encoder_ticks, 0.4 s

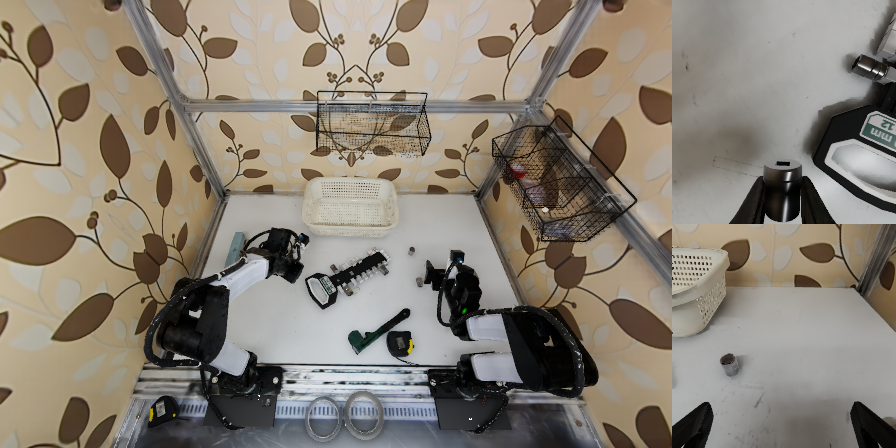R joints 5 79 7 55 8 1, 330 -295 98, 95 -5 -30, -4 -100 2, 92. L joints -16 87 49 -28 6 17, 322 193 70, 38 -23 -90, -55 -83 -2, 22. Camera -137 43 890, 62 2 -78, 1 -100 -1
2106,2941,2130,2669,2141,2057,92,1870,3041,2601,1733,2121,2240,22

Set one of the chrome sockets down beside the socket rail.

2106,2941,2130,2669,2141,2057,92,1671,2926,2523,1728,1929,1885,8
